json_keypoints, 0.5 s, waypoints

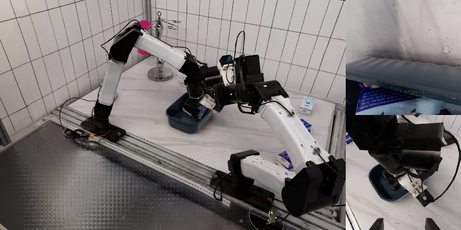R 144 -138 252, 55 67 -50, 77 -64 0, 41. L 265 -16 64, 35 -4 -94, -93 8 -35, 66. Camera -589 -391 718, 69 41 -59, 52 -86 1
{"right": {"points": [77.8, -217.7, 312.5, 120.3, -118.3, 252.0, 167.5, -157.4, 252.0]}, "left": {"points": [222.8, -11.5, 176.5, 224.7, -12.8, 49.1, 304.5, -19.2, 79.0]}}

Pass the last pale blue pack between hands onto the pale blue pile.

{"right": {"points": [77.2, -217.3, 311.8, 119.4, -117.5, 251.5, 167.5, -157.4, 251.5]}, "left": {"points": [221.6, -9.6, 251.6, 228.5, -13.9, 125.9, 300.1, -19.2, 153.5]}}
